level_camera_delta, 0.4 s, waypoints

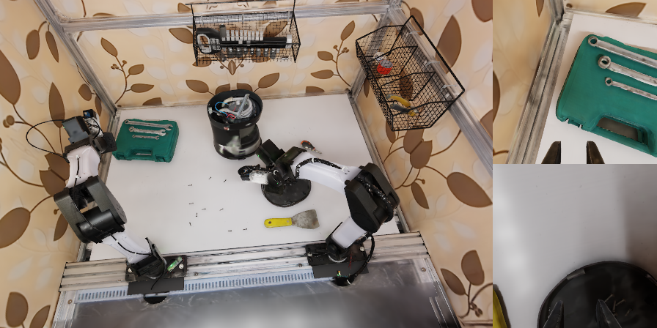R 57 883 431, -25 96 11, 12 -8 99, 26. L -523 782 573, -19 71 67, 97 1 26, 19. Camera 956, -2 86 52, 100 2 0

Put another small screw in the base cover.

R425528376489490472501 L500500500500500500499
